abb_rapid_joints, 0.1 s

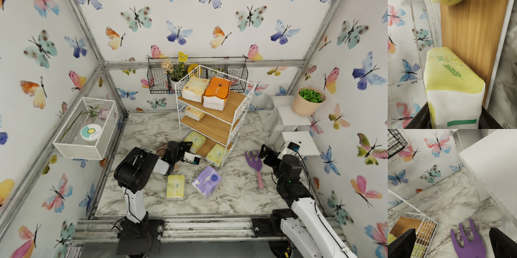R joints 3 39 22 -1 10 29, 296 -318 196, 94 -11 -32, -25 -88 -41, 89. L joints -25 110 39 47 12 94, 413 84 65, 73 -55 -40, -33 23 -92, 42. Camera -118 60 878, 63 0 -77, -1 -100 -1
T_ROB_R: MoveAbsJ [3.3,38.9,21.5,-1.4,9.7,29.4], vmax, fine, tool0;
T_ROB_R: g_MoveTo 89.4;
T_ROB_L: MoveAbsJ [-25.1,109.9,39.4,46.6,11.7,93.8], vmax, fine, tool0;
T_ROB_L: g_MoveTo 42.3;

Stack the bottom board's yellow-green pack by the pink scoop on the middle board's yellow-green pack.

T_ROB_L: MoveAbsJ [-25.4,108.0,39.3,47.8,12.3,94.1], vmax, fine, tool0;
T_ROB_L: g_MoveTo 35.4;
